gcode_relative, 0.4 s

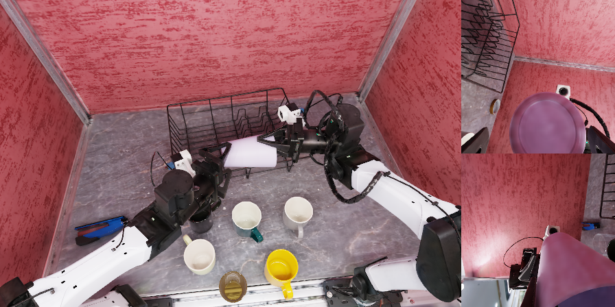R 314 -62 319, 17 99 -3, 0 -3 -100, 6. L 292 28 277, 74 -65 -14, 17 -2 99, 94. Camera -82 43 854, 56 -4 -83, -9 -100 -2

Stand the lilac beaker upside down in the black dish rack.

T1 G91 G1 X0.0 Y0.0 Z-0.5 A-0.1 B0.2 C0.0 S0.0
T2 G91 G1 X6.7 Y-8.7 Z-2.3 A0.1 B0.4 C0.3 S54.5
